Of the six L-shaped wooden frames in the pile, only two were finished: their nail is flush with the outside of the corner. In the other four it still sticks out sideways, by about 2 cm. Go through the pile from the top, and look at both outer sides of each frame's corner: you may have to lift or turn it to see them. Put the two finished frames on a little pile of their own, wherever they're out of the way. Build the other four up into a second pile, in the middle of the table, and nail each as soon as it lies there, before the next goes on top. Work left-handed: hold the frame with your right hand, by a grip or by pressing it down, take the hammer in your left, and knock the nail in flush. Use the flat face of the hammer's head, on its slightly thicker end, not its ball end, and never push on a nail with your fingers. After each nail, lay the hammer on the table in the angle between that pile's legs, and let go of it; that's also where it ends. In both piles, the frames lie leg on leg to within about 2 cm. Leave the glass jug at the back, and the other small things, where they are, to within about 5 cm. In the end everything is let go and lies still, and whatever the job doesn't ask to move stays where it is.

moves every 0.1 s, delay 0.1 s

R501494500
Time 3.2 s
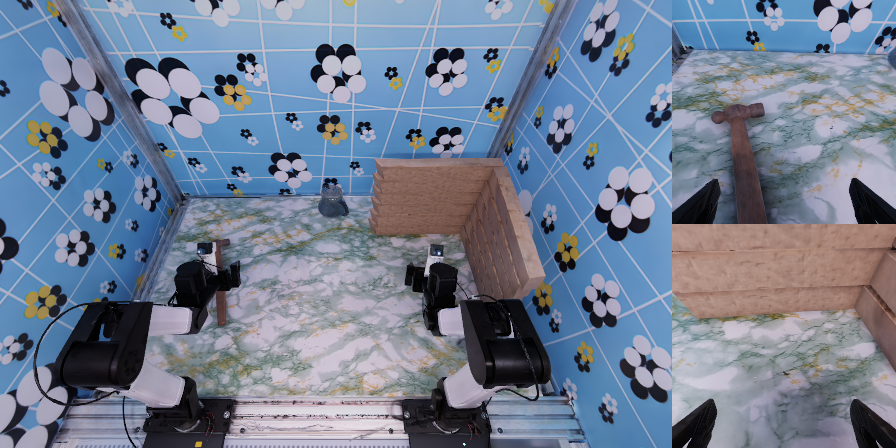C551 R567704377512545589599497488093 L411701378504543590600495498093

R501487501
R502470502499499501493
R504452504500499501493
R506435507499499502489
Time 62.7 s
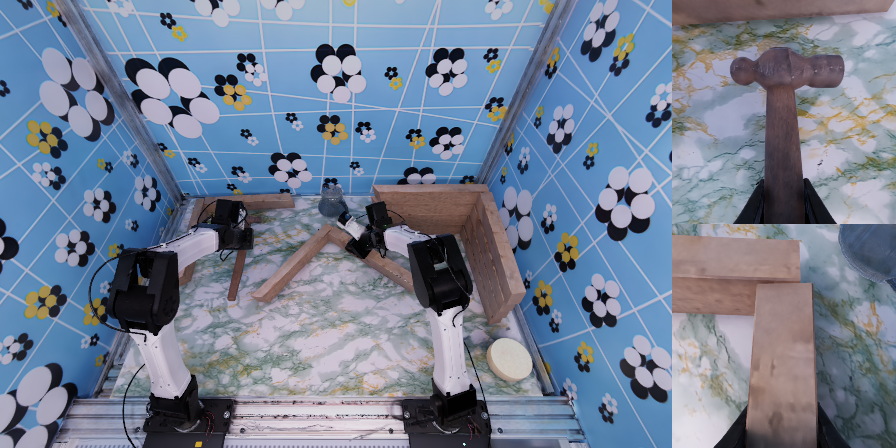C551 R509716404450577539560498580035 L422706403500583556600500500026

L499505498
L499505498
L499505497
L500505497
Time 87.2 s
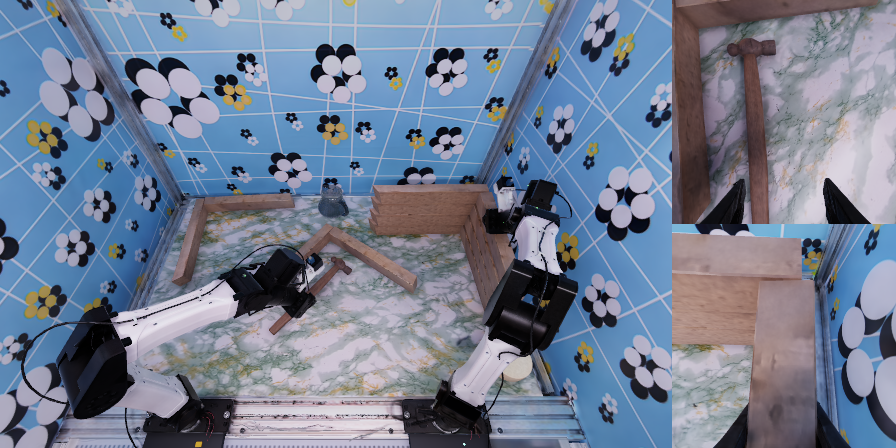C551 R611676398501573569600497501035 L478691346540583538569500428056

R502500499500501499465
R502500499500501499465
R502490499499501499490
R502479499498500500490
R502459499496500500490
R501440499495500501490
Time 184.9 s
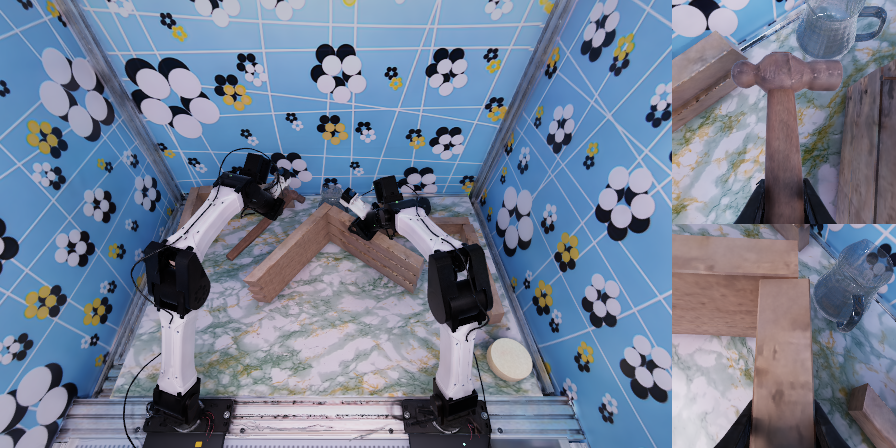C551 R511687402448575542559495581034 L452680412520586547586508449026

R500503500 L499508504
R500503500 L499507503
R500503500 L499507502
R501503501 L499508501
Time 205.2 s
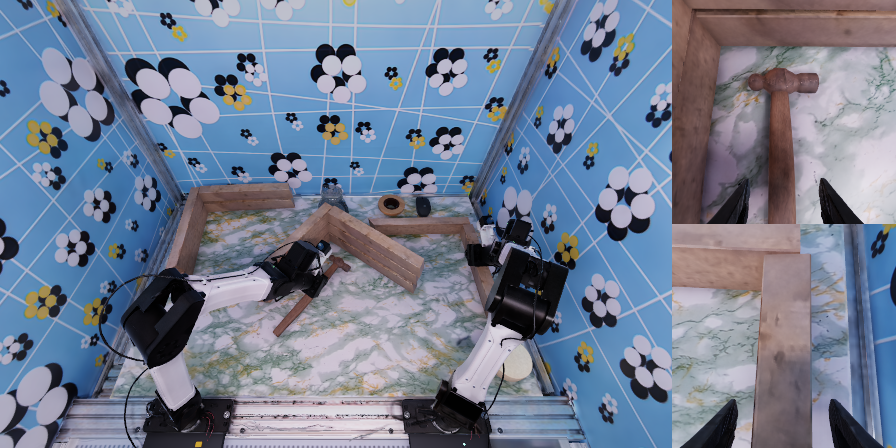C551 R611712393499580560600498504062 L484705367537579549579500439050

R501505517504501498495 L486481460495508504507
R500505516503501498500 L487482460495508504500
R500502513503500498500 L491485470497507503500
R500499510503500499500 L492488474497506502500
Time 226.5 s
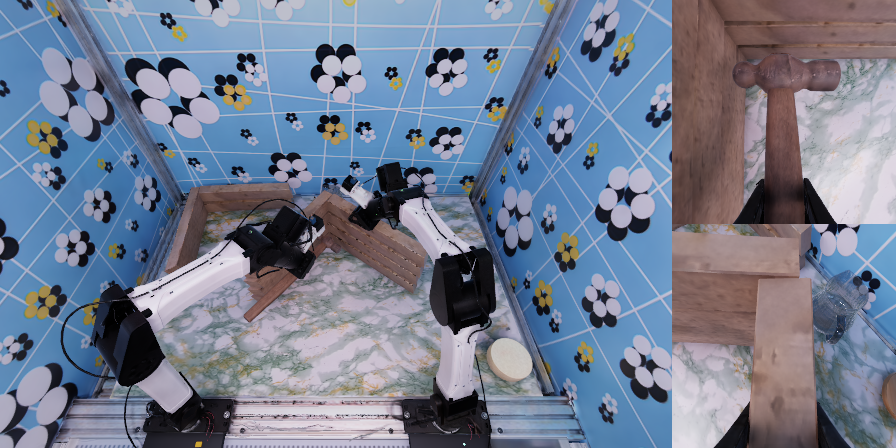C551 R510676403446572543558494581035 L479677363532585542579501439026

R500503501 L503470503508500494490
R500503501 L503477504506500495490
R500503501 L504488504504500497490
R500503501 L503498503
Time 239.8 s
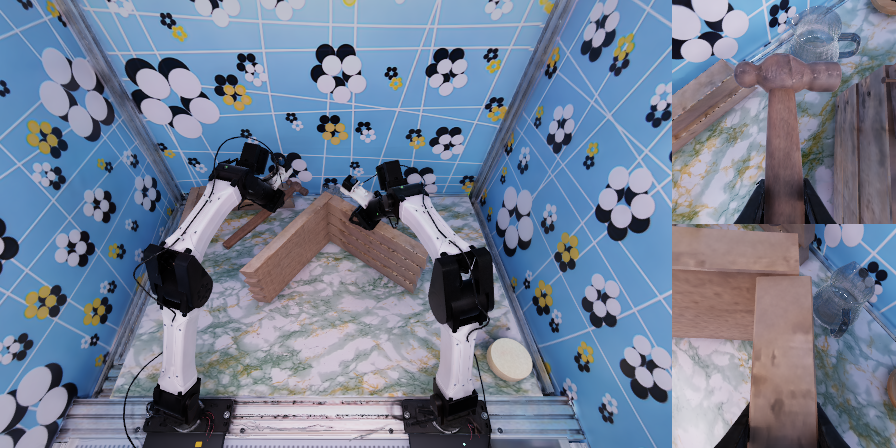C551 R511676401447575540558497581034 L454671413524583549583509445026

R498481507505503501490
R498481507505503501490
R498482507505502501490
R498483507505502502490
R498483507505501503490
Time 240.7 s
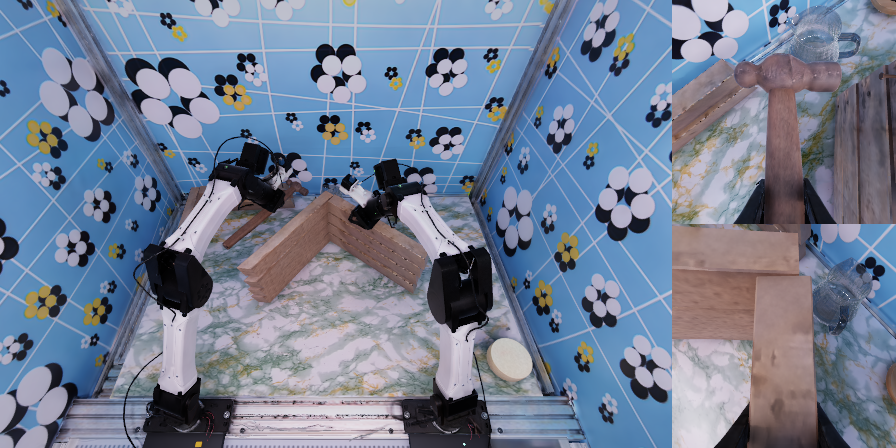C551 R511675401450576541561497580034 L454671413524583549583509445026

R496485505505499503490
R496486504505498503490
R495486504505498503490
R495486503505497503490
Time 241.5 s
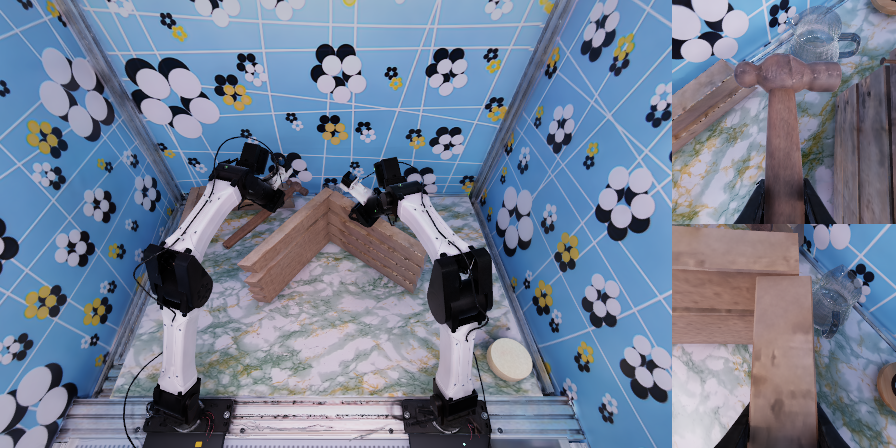C551 R511673403450575544561495579034 L454671413524583549583509445026

R496494497501498502490
R497495497
R499496498
R500496498
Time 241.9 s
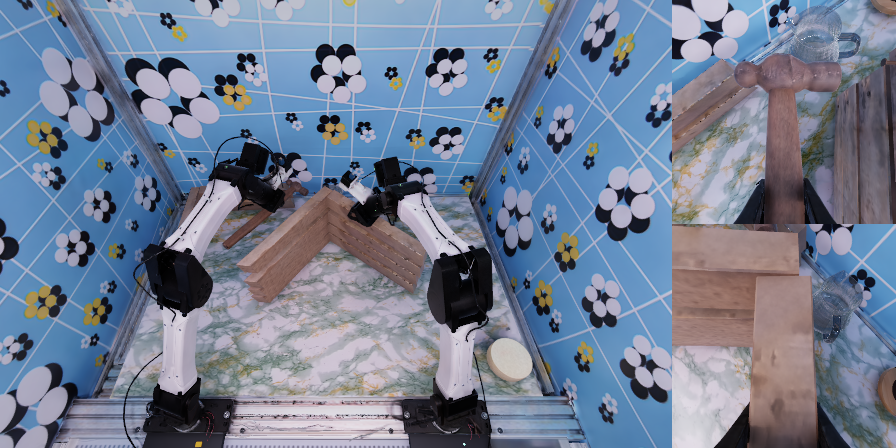C551 R510673403449574544560495580034 L454671413524583549583509445026

R500496499
R500497499
R501497499
R501500499500500499490 L502500499
R500503500499500498490 L503499498
R500506500498500497490 L505500498
R501509500498501497490 L505500498500501500490
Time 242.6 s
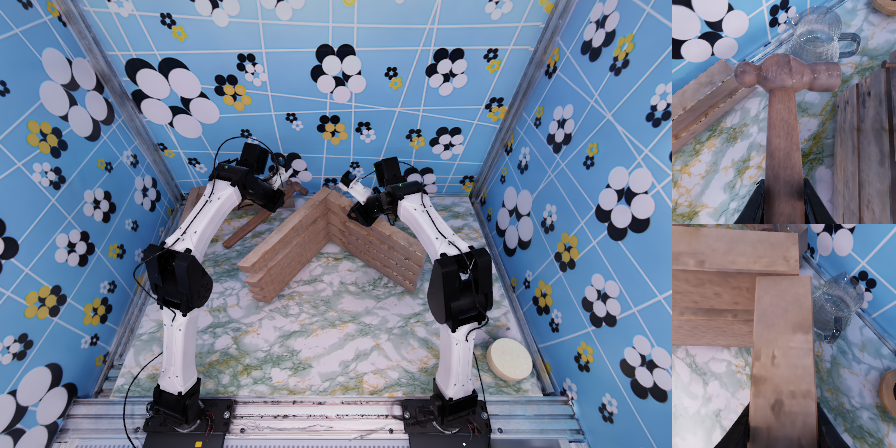C551 R510673403448574543560495580034 L454671413524583549583509445026

R502513500497501497490 L507500497
R502516499496501496490 L506500497
R502518499496501496490 L506500497
R502520500496501496490 L505499497500501500490
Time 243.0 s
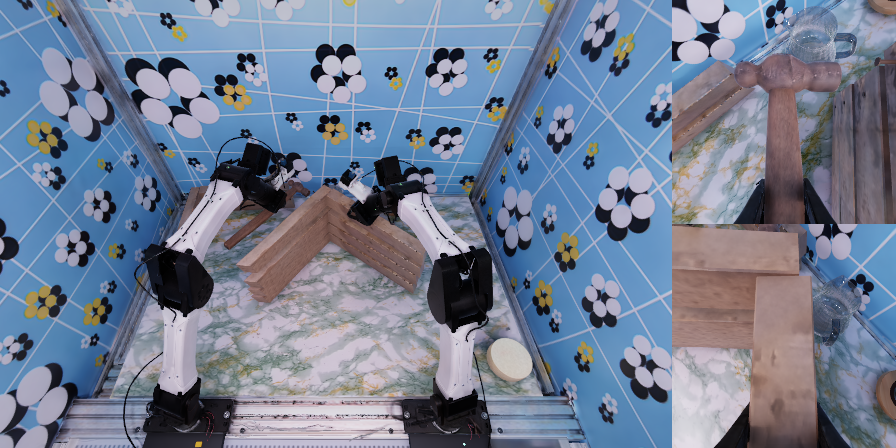C551 R510672404448573544560494580034 L456671412525584549582509444026

R502520499496501497490 L504499498
R502520500496501497490 L503500498
R502520499496501497490 L502499498
R502520499496501497490 L501499499
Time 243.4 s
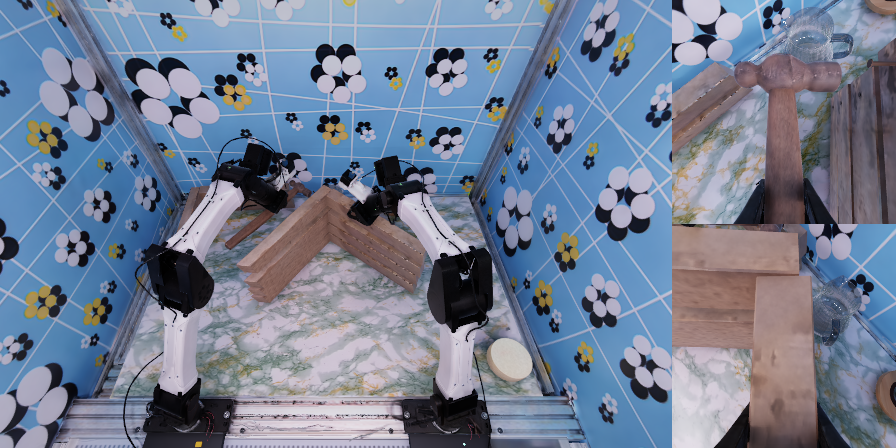C551 R510672404448573544560494580034 L456671412525584549582509443026

R502520499496501497490 L501500499
R502520499496501497490
R502520499496501497490
R502519500496501497490
R502515500497501497490
R502512501498501497490
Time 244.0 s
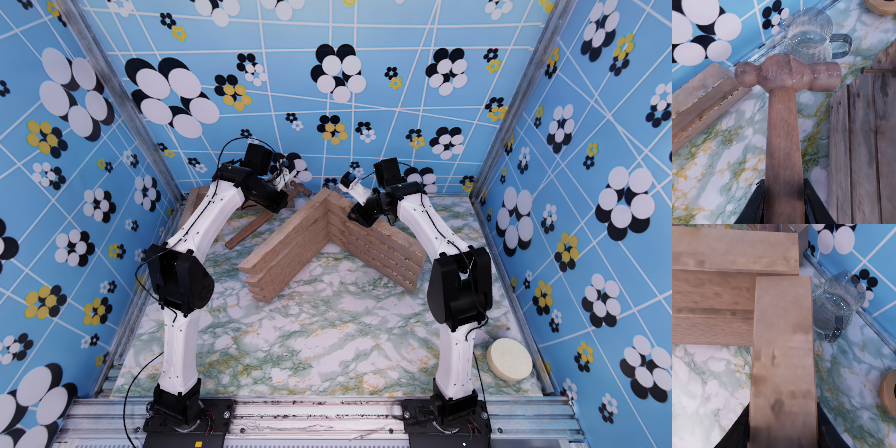C551 R510674403449574543560495580034 L457671412525584549582509443026

R501507500
R500504499
R500504499
R500504499 L496499501
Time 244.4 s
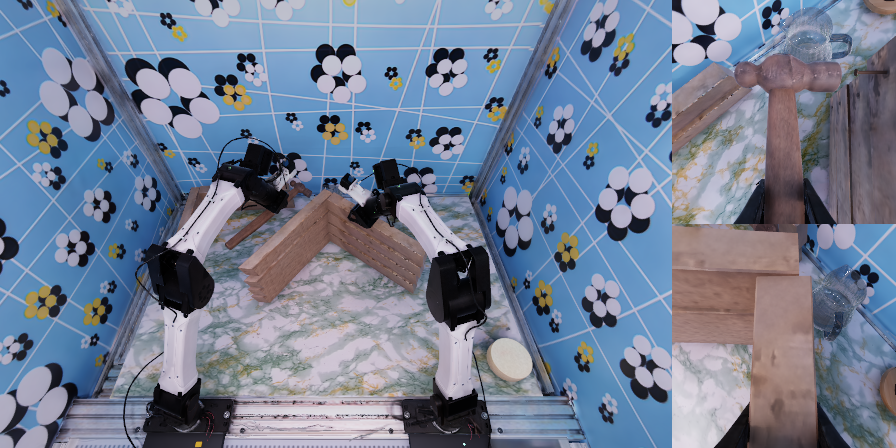C551 R510675404450575543560494580034 L457671412525584549582509443026

R500504498 L493500502500498500490
R501504498 L490500504
R501504498 L493500503
R501504498 L490500504500498500490
R501504498 L488499504500497500490
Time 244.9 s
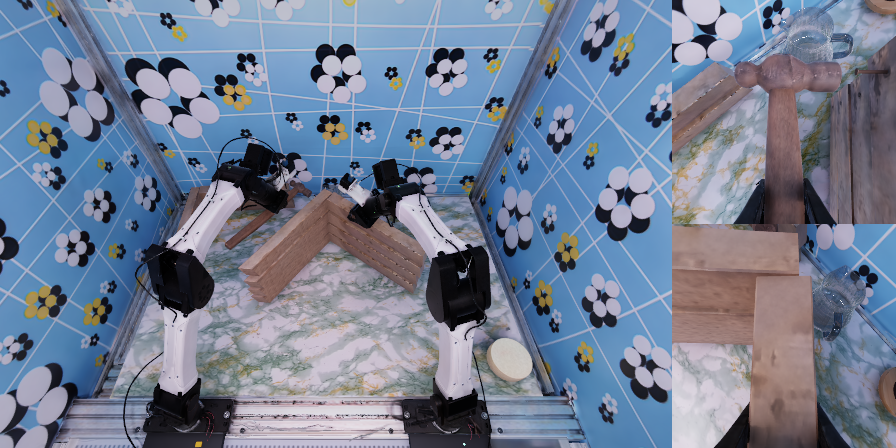C551 R510675404450575543560494580034 L456671412525584549582509443026

R501504498 L487499505500497500490
R501504498 L487500504500497500490
R501503498 L490500503
R501504498 L493500502
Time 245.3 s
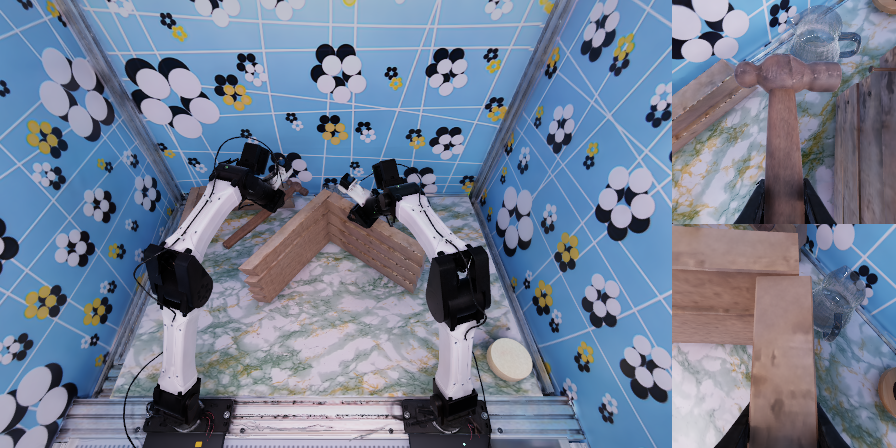C551 R510676404450575543560493580034 L454671413524584550583509445026

R501503498 L495500502
R501503498 L496500502
R501503498 L496500502
R501503498 L496500502
R501503498 L496500501
R501503498 L497499501
R501503498 L498500501
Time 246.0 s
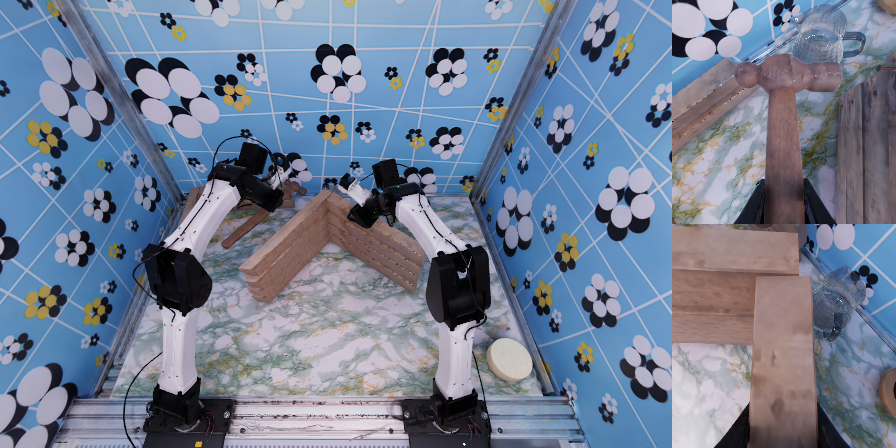C551 R510676404450575543560494580034 L453671413523584550583509446026

R501503498
R501503498
R501503498
R501503498 L500499500
R501503498 L499499501
R501503498 L528500490500506500490
R501502498 L558500479500513500490
R501502499 L554500480500512500490
R501502499 L542500484500510499490
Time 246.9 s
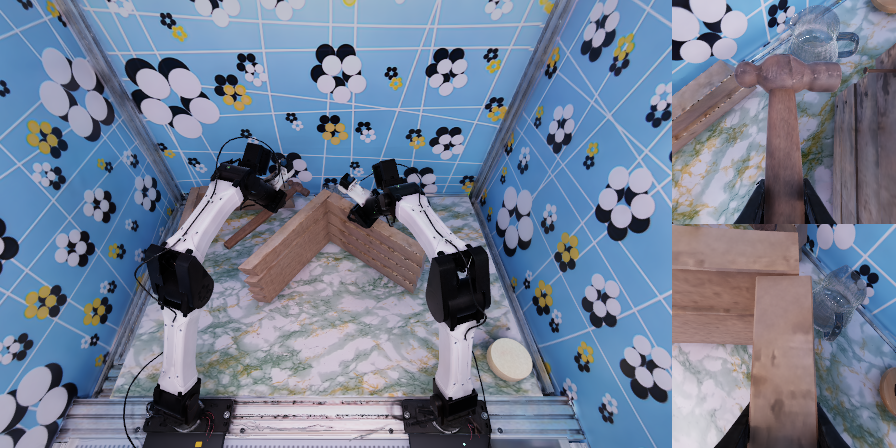C551 R510676404450575543560494580034 L458671411524584549582510443026

R501501499 L504500499500502498490
L487500506499499497490
L473501511499497497490
L463501514500494498490
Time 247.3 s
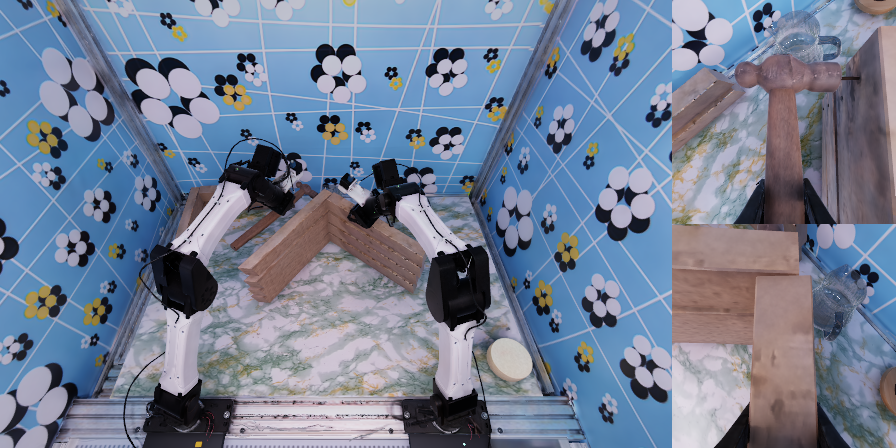C551 R510676404450575543560494580034 L460671411525584549581510442026

L470501511500495500490
L487501505
L532501489500509500490
L570501474500517500490
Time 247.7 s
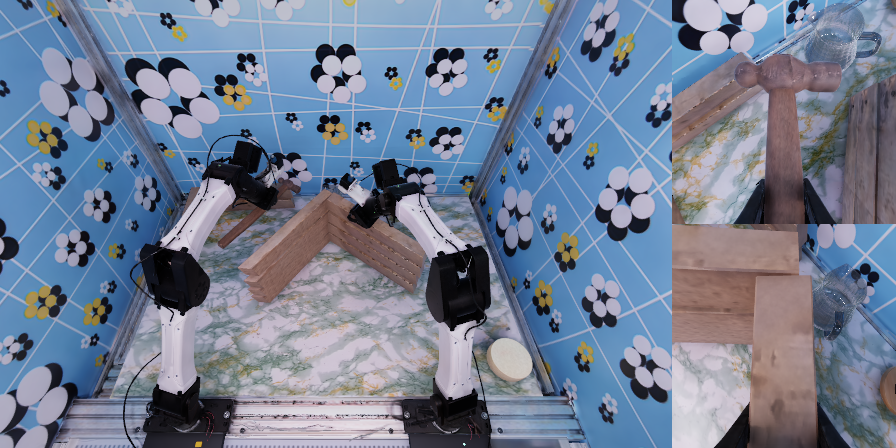C551 R510676404450575543560494580034 L449670414521583551586509449026

L566501476500516500490
L544501483500511500490
L500501501500502499490
L481501508499499498490
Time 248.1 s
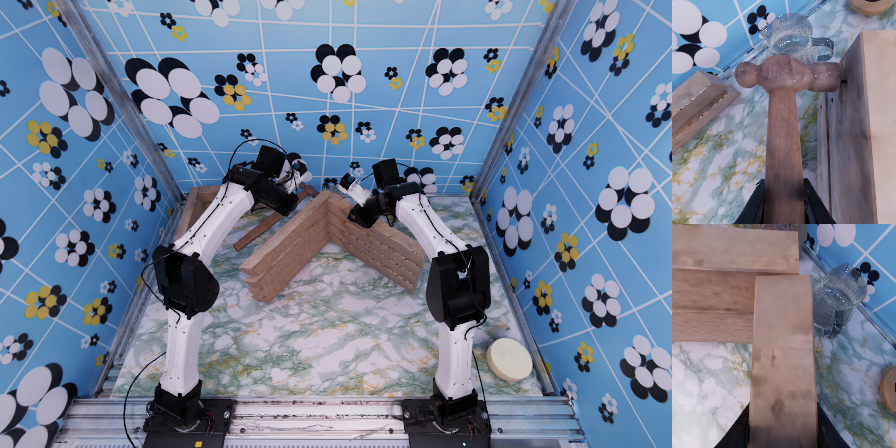C551 R510676403451576543560494580034 L464670409525584549580511441026

L468501513499496498490
L456501517500493499490
L468501512500495500490
L487502505
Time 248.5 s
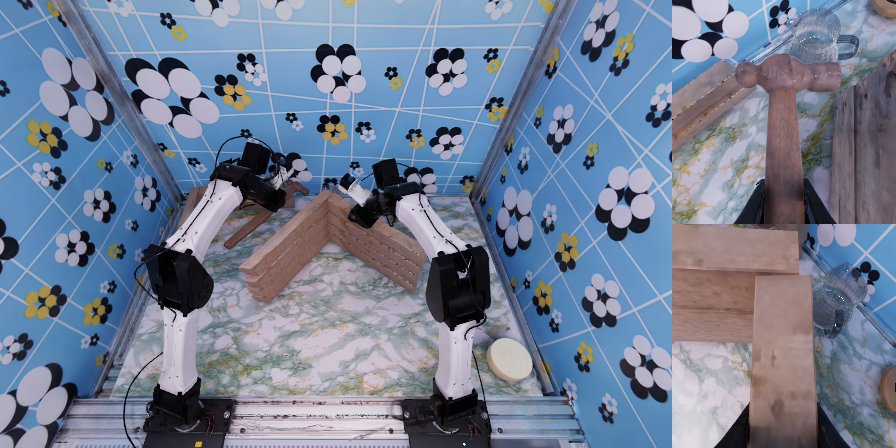C551 R510676403451576543560494580034 L453670413523583550584509447026

L533502488500509500490
L572502474500517500490
L567502476500516500490
L544502483500512500490
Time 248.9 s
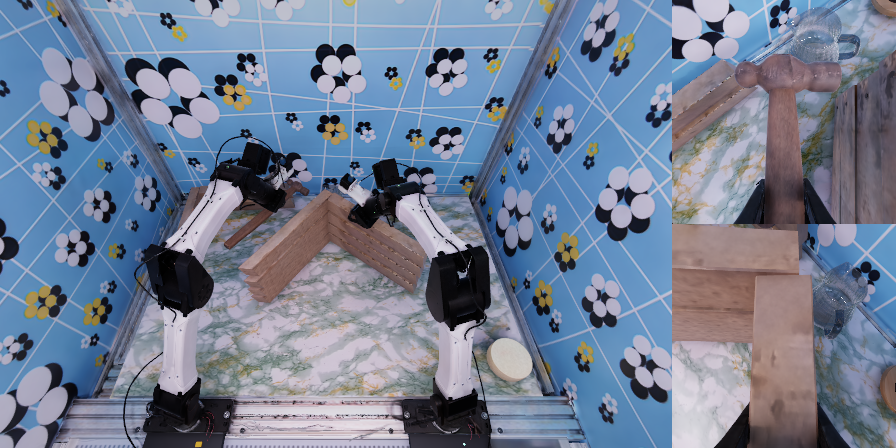C551 R510676403451576542560494580034 L459670411525583549582509443026

L503501499500503500490
L486501506499500498490
L475502510500497499490
L468502513500495500490
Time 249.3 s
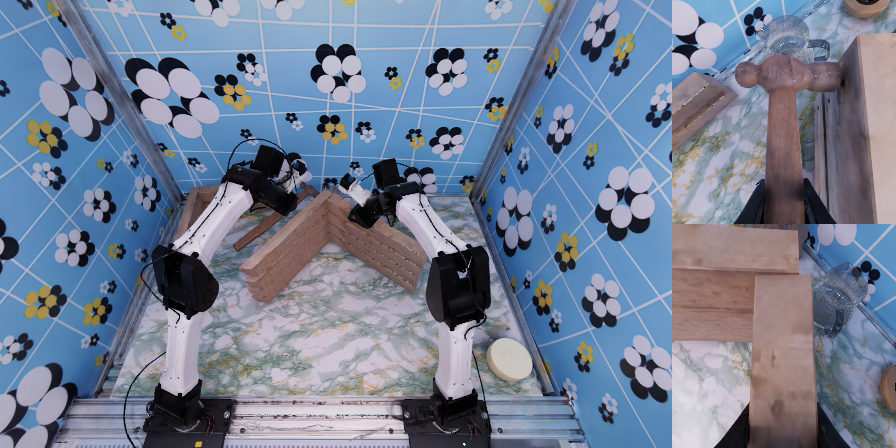C551 R511676403451576542560495580034 L463670410527583548580509441026

L478502509
L491502504
L502502500
L507502498500503500490
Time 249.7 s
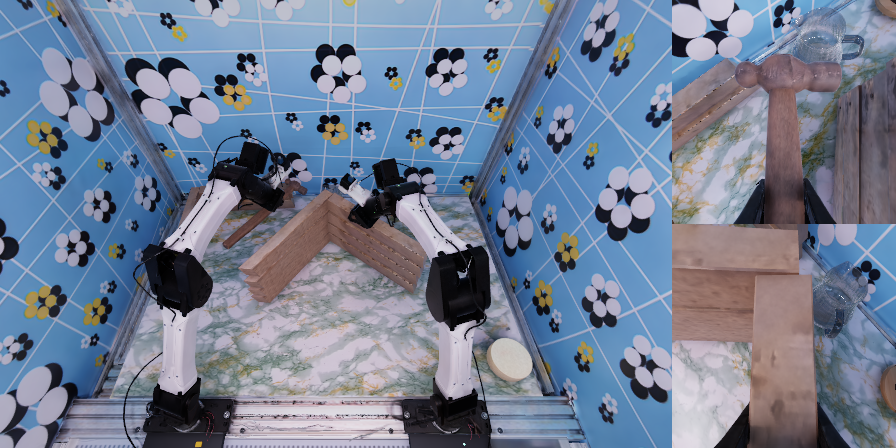C551 R511676403451576542560495580034 L453670413523583550584509447026

L507502498500503500490
L507502498500503500490
L506502498500503500490
L504502499
L502502500
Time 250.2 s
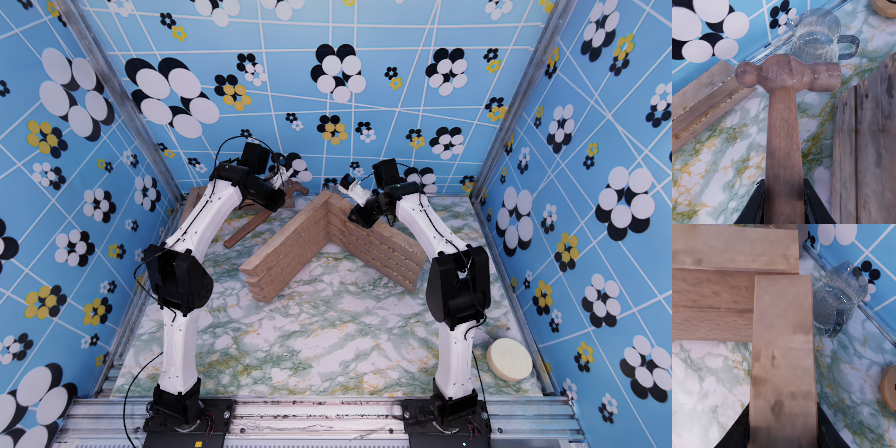C551 R511676403451576542560495580034 L455670413524583550583509445026

hold
L500502501
L500502501
L500502501
L500502501
L500502501
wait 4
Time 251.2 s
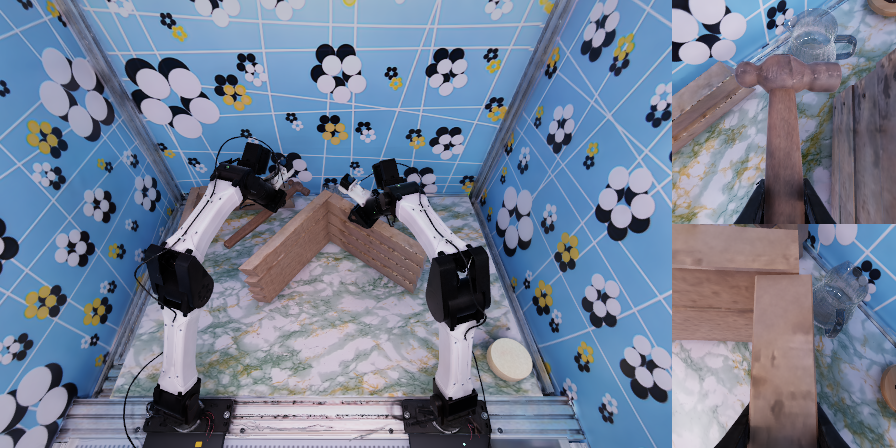C551 R510676403451576542560495580034 L455671413525583549583509444026

hold
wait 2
R499500501501500501538 L498495497
R499500501501500501538 L497490494
R500500501501500501531 L495476487
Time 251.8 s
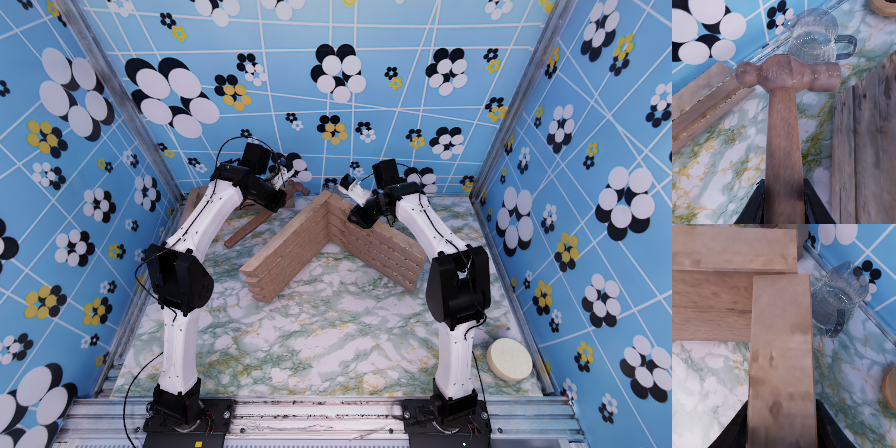C551 R510676403450576541560496580054 L455671413525583549583509444026

R501495503 L493464481
R501491503504500500500 L493462481
R501492503503500499500 L495454476
R502493502 L496452468
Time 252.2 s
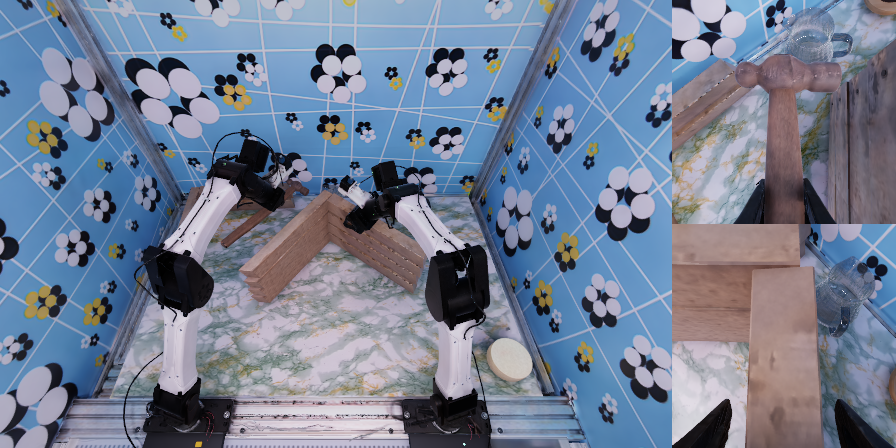C551 R510678403450576541560497580071 L455667411524584548582508444026

R502493501 L495451465
R503489500 L501447458503501498490
R504484499 L509447454505501496490
R504482499 L510456456504500496490
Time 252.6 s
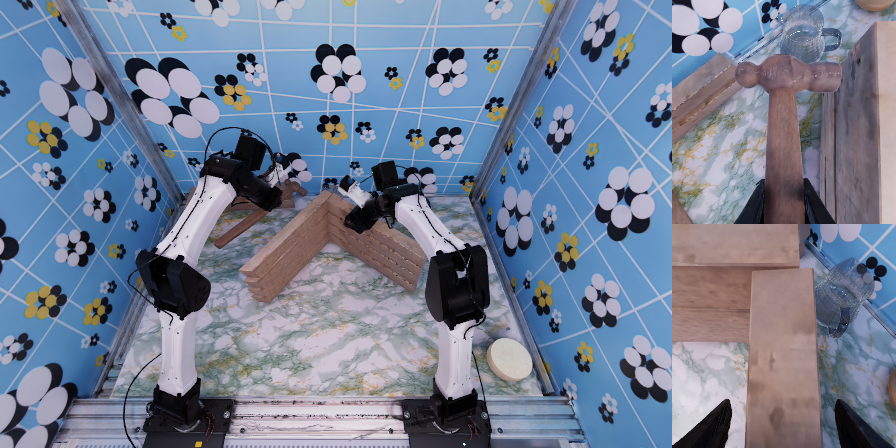C551 R510677403450576541560497580071 L455661404525585546582507443026

R508474496 L515469457503500496490
R511469493 L519480461503499496490
R514466491 L520488463502498496490
R520463486501503499500 L525486466503498495490
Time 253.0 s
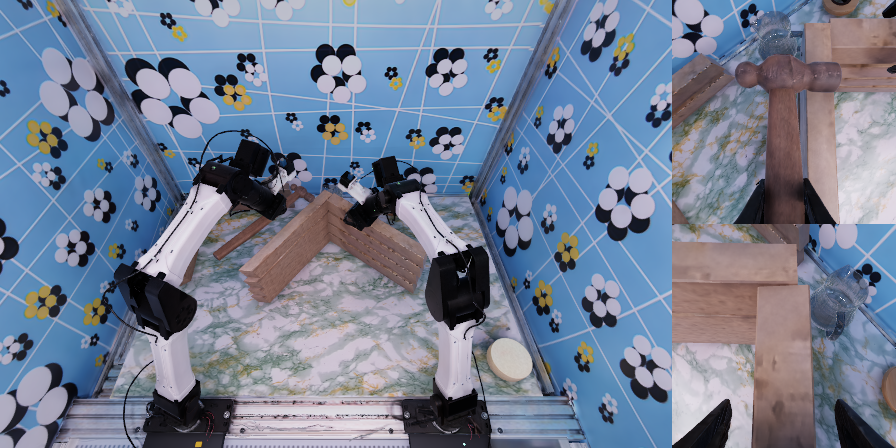C551 R510673403450576541560496580071 L461656390528585545580505440026

R528463483500506500500 L527481471506497494490
R533463481500508500500 L526479475507496494490
R539470479500511500500 L525484478507496494490
R544480477498514500500 L524490482506496494490
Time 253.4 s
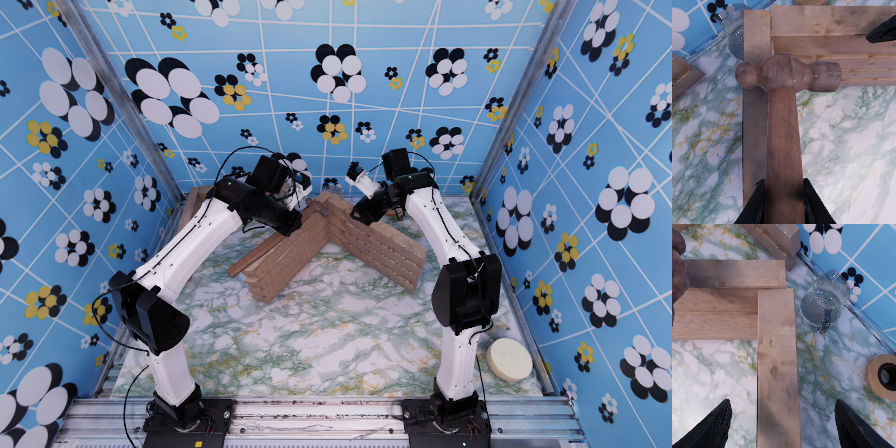C551 R516664400451575545563495578071 L472658380532584543578502438026

R544491477496515500500 L520495486506495495490
R547496479496516500500 L516502490506495495490
R547498479496517500500 L514507494506495495490
R547498479497517500500 L512508496507495495490
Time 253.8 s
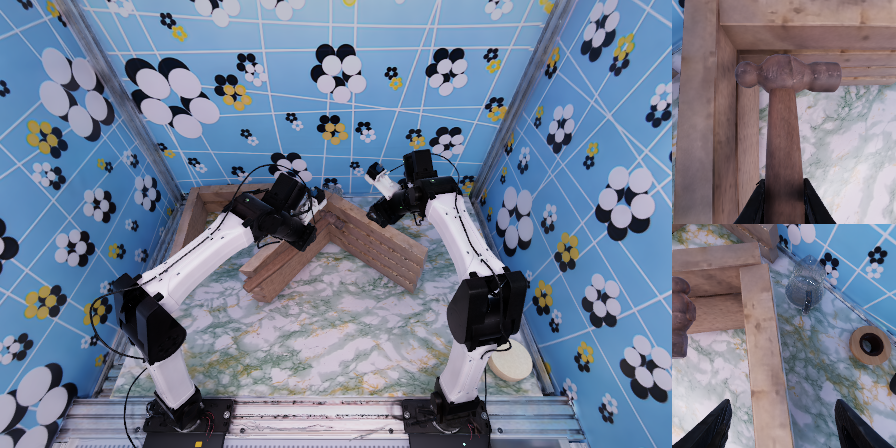C551 R528660394456576549572497569071 L481665373534584542578500437026

R547494480498518500500 L511510500508496495490
R547493481499518500500 L510512502508496495490
R546494481499518500500 L508511503508496494490
R547496481499518500500 L506512506509496494490
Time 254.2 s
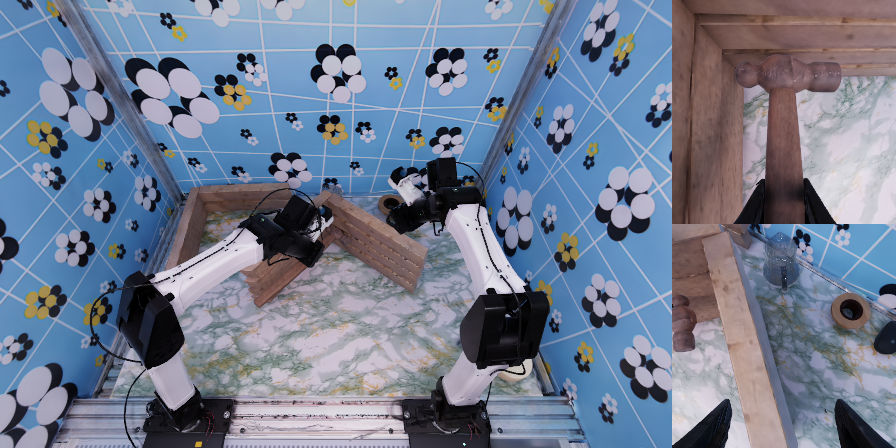C551 R541660388464577553582499557071 L485678370534585541578499438026

R547497480499518500500 L505514507509496494490
R547497480499517500500 L505513508509496495490
R543497482498516500500 L504514509509497495490
R539498483498514500500 L504517510509497495490
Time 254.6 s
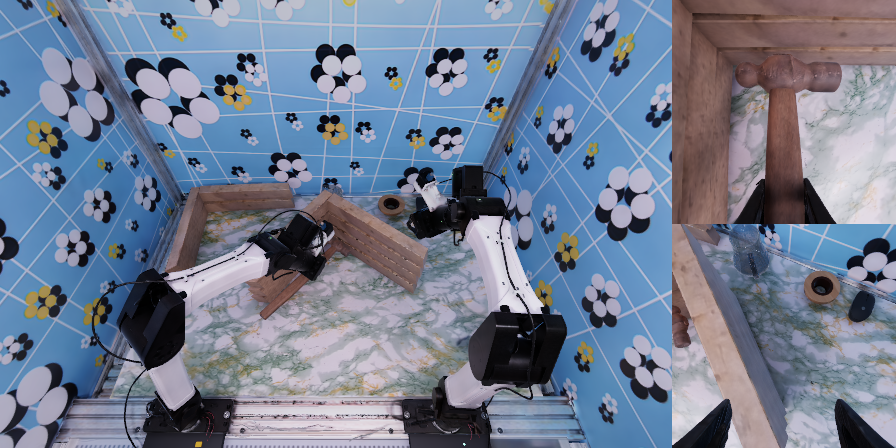C551 R555659383473577558591500542071 L485691369535584542579498438026

R534500482497513500500 L503522510507497496490
R527503482497511500500 L503527510506497497490
R521502484497509500500 L504531511506497498490
R516501486497507500500 L503532510505497498490
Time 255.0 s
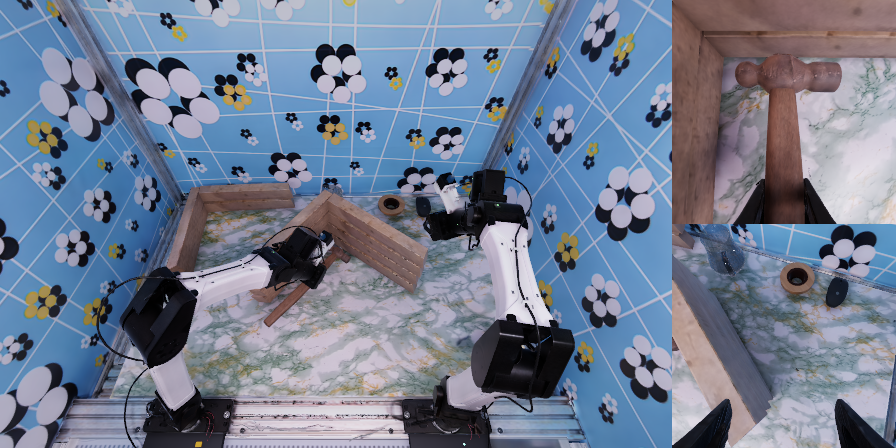C551 R565658380479577561595500532071 L486701369537582544579498438026

R512501489497506500500 L502520509505497498490
R509502490497505500500 L503513509505497498490
R506502491498504500500 L504508511506497497490
R506501491498504500500 L503509510506497498490
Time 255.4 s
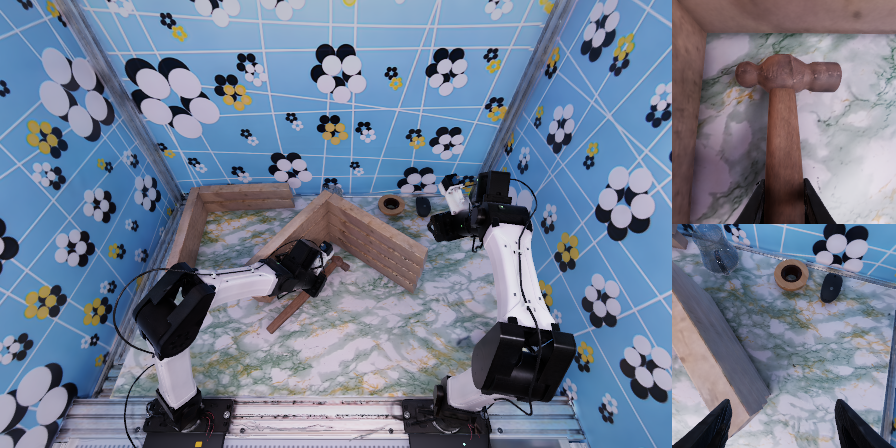C551 R567658379481577561596500529071 L486711369537582544579498438026

R506501491498503500500 L501512507504497499490
R506501492498503500500 L499511506503497500490
R505501493498503500500 L500507506503497500490
R503502495 L500504506503497500490
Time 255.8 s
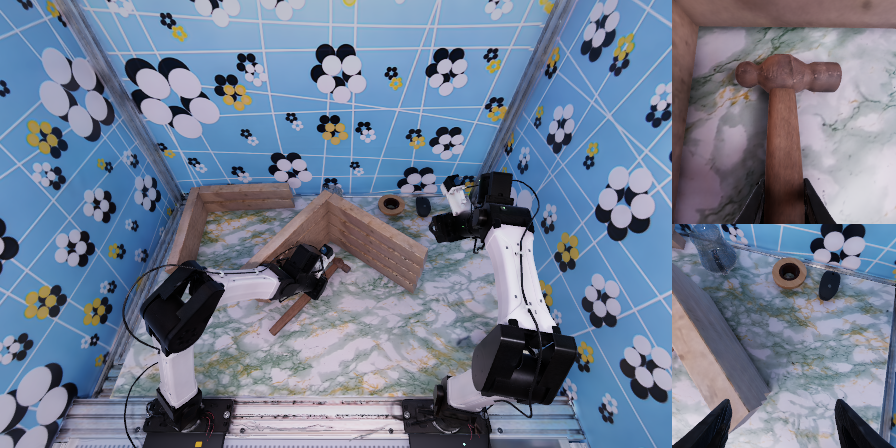C551 R568658378482577561596501528071 L486716370538581545579498438026

R501502497 L500504506503497500490
R501502499 L499506506503497500490
L499508505503497500490
L498505504502497501490
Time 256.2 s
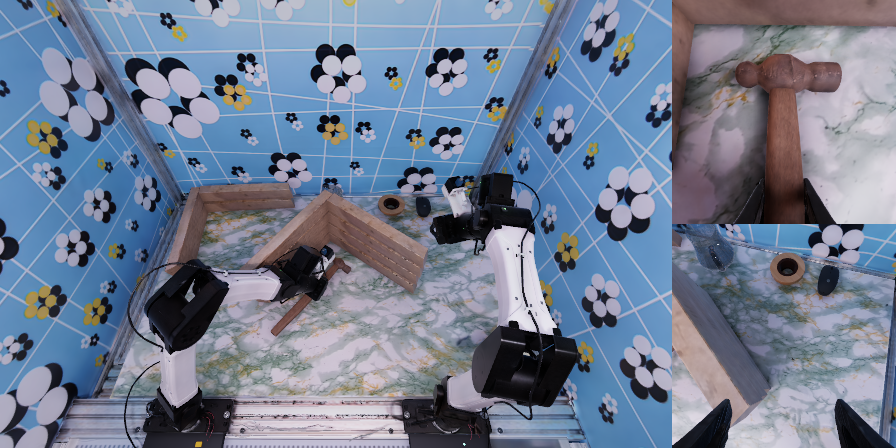C551 R568658377483578560596501526071 L486718370538580546579498438026

L498502504502497501490
L497501503502497501490
L497501503501497501490
L497501503501497501490
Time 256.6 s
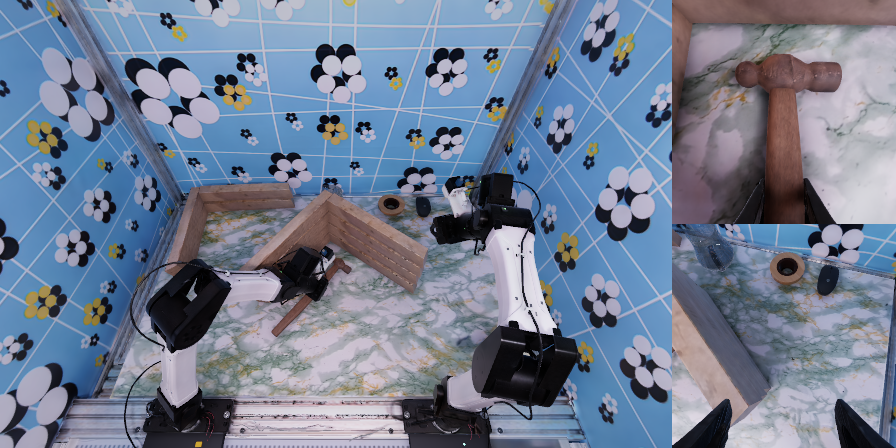C551 R568658377483578560597501526071 L487718371539579547579498438026

L497501503501497501490
L498501503501497501490
L498501502
L498501502
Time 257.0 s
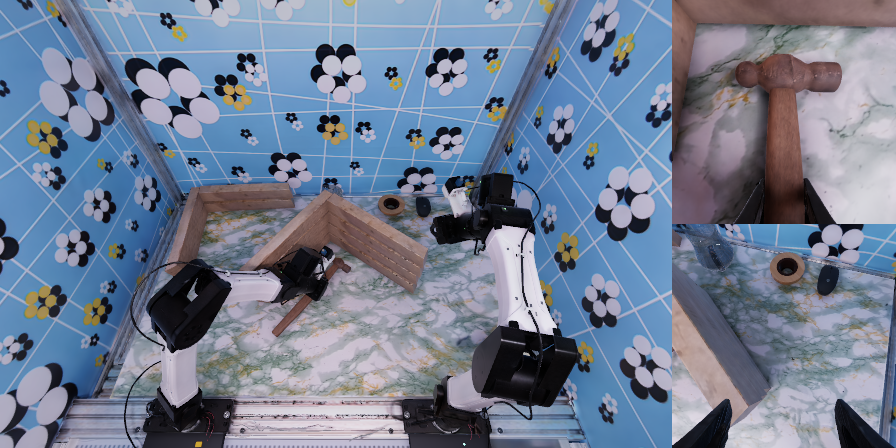C551 R568658377483578560597501526071 L486718371538579548580498440026

L498501501
hold
hold
L499501500500500501525
L499501500500500501525
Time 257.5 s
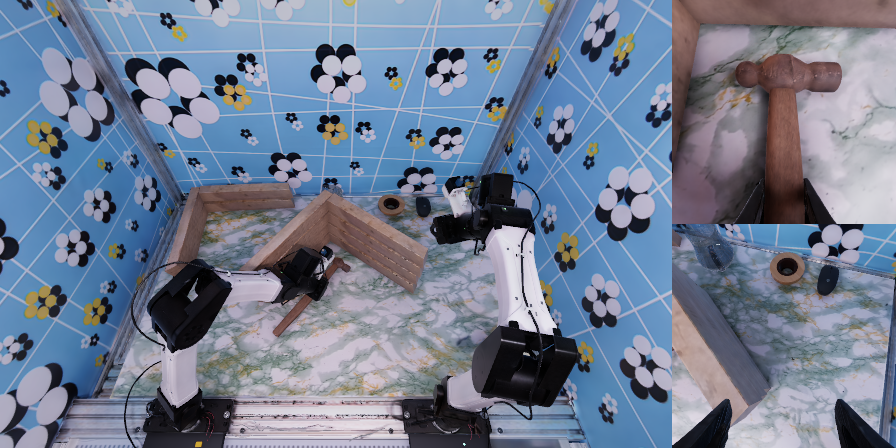C551 R568658377483578560597501526071 L486718371537579549580499440027

L499501500500500501521
L497504496498501502500
L497505494497501502500
L497505494497501502500
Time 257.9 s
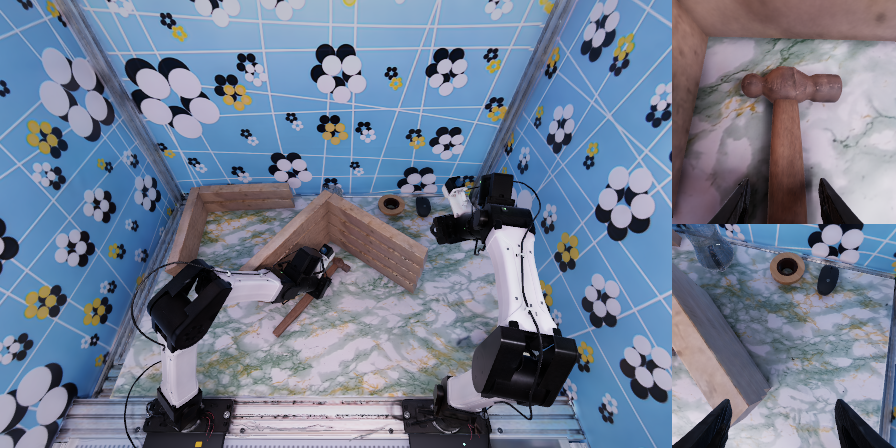C551 R568658377483578560597501526071 L487717373538577551581500441050

L496500493497501502500
L495494492497501502500
L493481487498502502500
L492466483
L490452474499505500500
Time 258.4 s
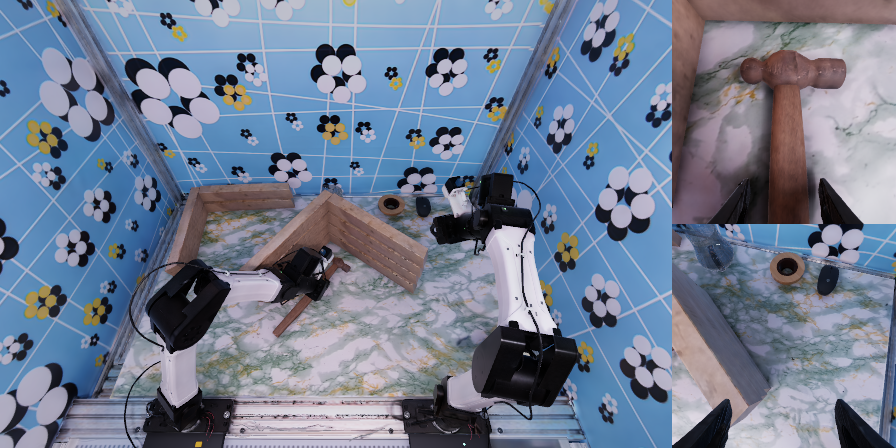C551 R568658377483578560597501526071 L485717371536580549581500441050

L488451464498507501500
L484460451495509504507
L482470442493511506507
L482479442492512508508
